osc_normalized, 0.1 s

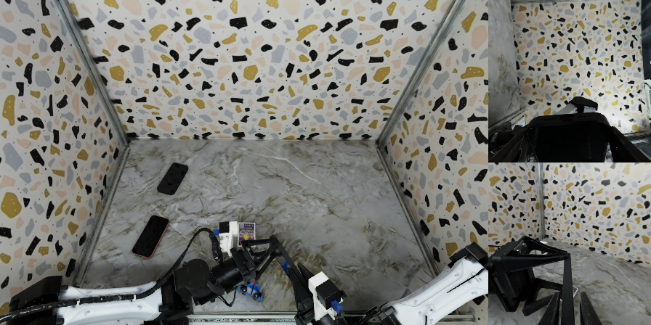R 61 -59 306, 89 45 1, 45 -89 8, 20. L 123 -11 272, 47 -88 10, -9 7 99, 75. Camera -138 62 889, 65 -1 -76, 0 -100 1

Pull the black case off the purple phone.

[0.000, 0.000, 0.000, 0.000, 0.000, 0.000, 0.60, 0.029, 0.016, 0.002, 0.000, 0.000, 0.000, -0.38]
